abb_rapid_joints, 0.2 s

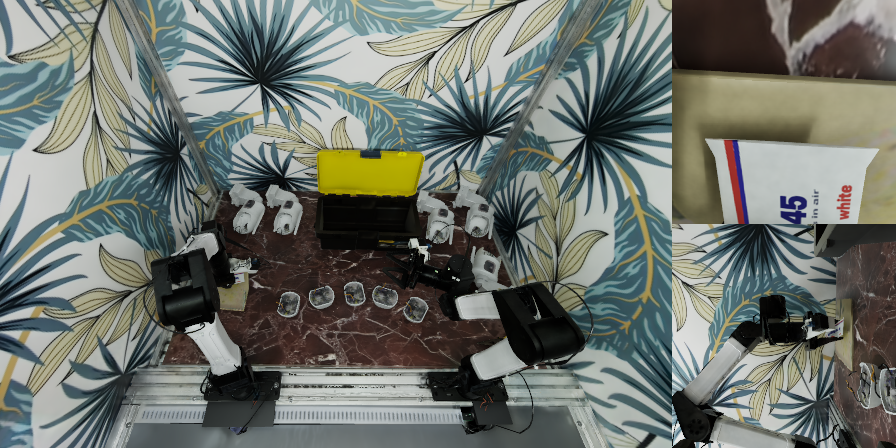R joints 11 88 20 69 -58 91, 289 -100 175, 35 94 -1, -1 0 -100, 79. L joints 18 105 66 -48 -6 92, 309 422 27, 1 11 -99, -96 -27 -4, 39. Camera -125 58 884, 62 0 -79, 0 -100 0
T_ROB_R: MoveAbsJ [11.4,88.0,19.8,69.3,-57.6,90.8], vmax, fine, tool0;
T_ROB_R: g_MoveTo 79.0;
T_ROB_L: MoveAbsJ [17.9,104.8,66.1,-47.9,-5.6,92.4], vmax, fine, tool0;
T_ROB_L: g_MoveTo 39.2;

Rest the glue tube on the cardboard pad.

T_ROB_R: g_MoveTo 79.6;
T_ROB_L: MoveAbsJ [18.2,104.8,64.9,-46.8,-5.5,92.2], vmax, fine, tool0;
T_ROB_L: g_MoveTo 0.0;
